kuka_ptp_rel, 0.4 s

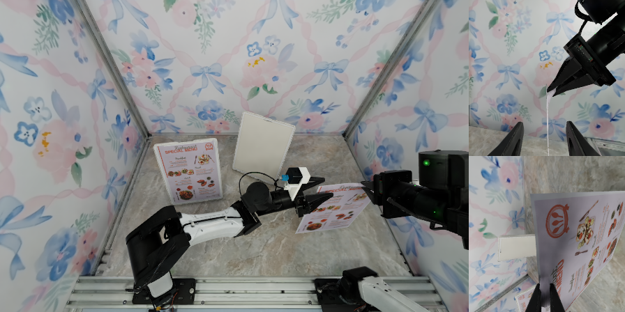R joints 11 57 93 -83 2 92, 205 -276 358, 68 9 -72, -72 -9 -69, 8. L joints -60 101 61 59 21 -10, 209 -170 338, 14 -95 29, -99 -12 8, 45. Camera -51 74 797, 63 0 -78, 0 -100 0

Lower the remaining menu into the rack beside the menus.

R: PTP_REL {A1 -0.20, A2 0.59, A3 0.74, A4 -0.77, A5 -0.05, A6 -0.01}
R: GRIP(0.0)
L: PTP_REL {A1 -0.06, A2 -0.30, A3 -0.08, A4 -0.51, A5 -0.22, A6 0.04}
L: GRIP(0.0)
